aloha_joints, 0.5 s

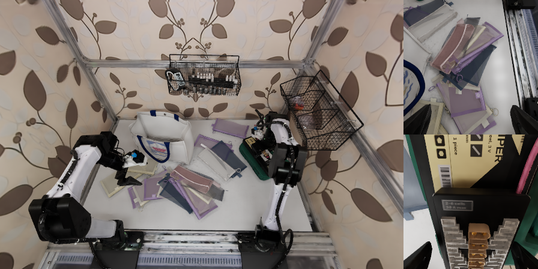R joints -10 124 109 -77 0 -34, 405 -374 98, -4 0 -100, 42 -91 -2, 92. L joints 4 81 73 -88 42 97, 222 207 216, -2 -67 -75, -100 2 1, 93. Camera -122 -57 896, 63 1 -78, 1 -100 -1
[0.065, 1.411, 1.277, -1.535, 0.734, 1.688, 1.00, -0.170, 2.168, 1.903, -1.345, 0.007, -0.602, 0.99]

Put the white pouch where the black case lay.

[0.065, 1.411, 1.277, -1.535, 0.734, 1.688, 1.00, -0.170, 2.182, 2.133, -1.523, 0.001, -0.602, 1.00]
